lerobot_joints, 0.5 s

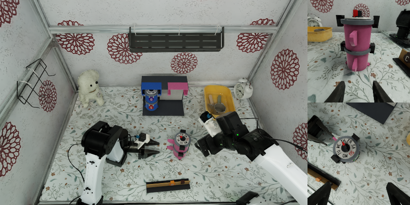R joints 28 63 62 -59 -5 -1, 236 -157 219, 46 33 -82, 53 -84 -4, 90. L joints -19 130 36 79 72 12, 284 41 55, -2 -100 -8, -100 2 2, 41. Camera -124 62 897, 64 -1 -77, -2 -100 0
{"right_j1.pos": 27.6, "right_j2.pos": 62.7, "right_j3.pos": 61.6, "right_j4.pos": -58.6, "right_j5.pos": -5.1, "right_j6.pos": -1.3, "right_grip.pos": 94, "left_j1.pos": -18.7, "left_j2.pos": 129.8, "left_j3.pos": 35.7, "left_j4.pos": 78.8, "left_j5.pos": 72.0, "left_j6.pos": 12.1, "left_grip.pos": 43}

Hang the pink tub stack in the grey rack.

{"right_j1.pos": -9.3, "right_j2.pos": 67.0, "right_j3.pos": 23.2, "right_j4.pos": -2.6, "right_j5.pos": -72.5, "right_j6.pos": -48.8, "right_grip.pos": 95, "left_j1.pos": -16.9, "left_j2.pos": 117.8, "left_j3.pos": 28.2, "left_j4.pos": 73.0, "left_j5.pos": 74.0, "left_j6.pos": 13.6, "left_grip.pos": 44}
